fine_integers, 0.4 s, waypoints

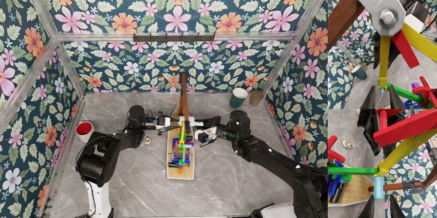R 364 -82 210, 53 79 -30, 51 -2 86, 23. L 359 3 220, -4 -100 1, -87 3 -49, 22. Camera -107 72 900, 63 -1 -78, -1 -100 0
36363,-8232,21048,12277,21344,18119,2272,35873,287,21958,8724,-15780,15569,2240

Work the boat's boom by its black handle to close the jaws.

35527,-10181,20768,12224,21498,17986,2321,35300,2252,22565,8518,-15877,15791,2300
